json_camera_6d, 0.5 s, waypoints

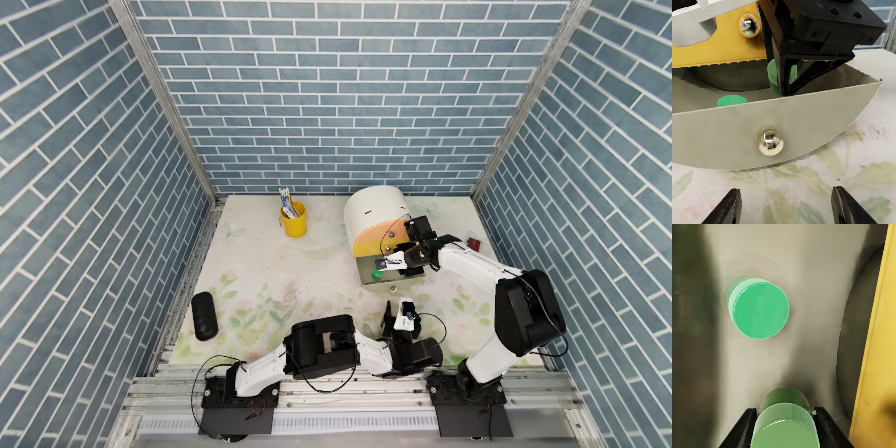R 206 132 921, -27 30 92, -21 -95 25, 33. L 194 254 853, 8 -64 76, 100 8 -4, 55. Camera 881, 1 -64 -77
{"right": {"position": [0.206, 0.132, 0.921], "rotation": [-0.939, 0.128, -0.318, -0.213, -0.945, 0.247], "gripper": 0.033}, "left": {"position": [0.194, 0.254, 0.853], "rotation": [0.041, -0.763, -0.645, 0.996, 0.083, -0.035], "gripper": 0.055}}

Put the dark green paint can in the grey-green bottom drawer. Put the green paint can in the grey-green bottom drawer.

{"right": {"position": [0.207, 0.141, 0.931], "rotation": [-0.946, 0.134, -0.294, -0.214, -0.942, 0.259], "gripper": 0.018}, "left": {"position": [0.194, 0.254, 0.853], "rotation": [0.038, -0.767, -0.641, 0.996, 0.084, -0.041], "gripper": 0.056}}
